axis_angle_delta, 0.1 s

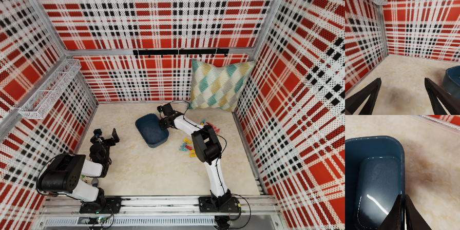R 464 0 82, 43 40 -81, 55 -82 -12, 5. L 365 332 149, 98 21 -5, 21 -98 3, 87. Camera -124 -75 889, 64 0 -77, 0 -100 -1

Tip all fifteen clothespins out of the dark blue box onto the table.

right position: -0.6 0.7 -2.3; rotation: 0.21 0.92 0.33 2.7; gripper: 0.0
left position: 0.0 0.0 0.0
